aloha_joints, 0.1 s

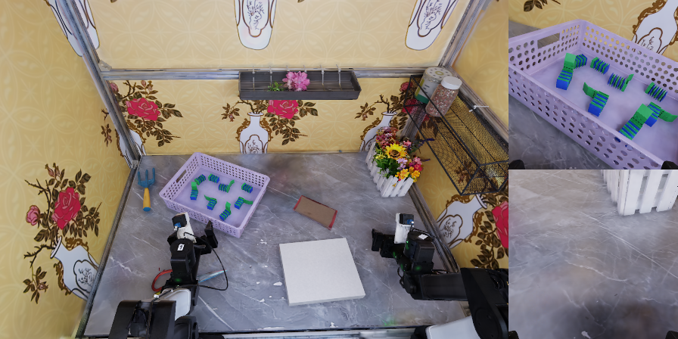R joints 1 85 14 43 0 3, 343 -307 69, 88 -2 -47, -4 -100 -4, 92. L joints 2 67 3 48 -2 -14, 312 319 120, 96 6 -27, 12 -97 23, 88. Camera -147 113 910, 67 3 -74, 4 -100 0
[0.030, 1.163, 0.053, 0.832, -0.030, -0.250, 0.95, 0.022, 1.475, 0.236, 0.753, 0.008, 0.058, 1.00]

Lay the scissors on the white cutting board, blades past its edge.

[-0.028, 0.961, 0.135, 0.392, -0.202, -0.457, 0.91, 0.022, 1.475, 0.236, 0.753, 0.008, 0.058, 1.00]
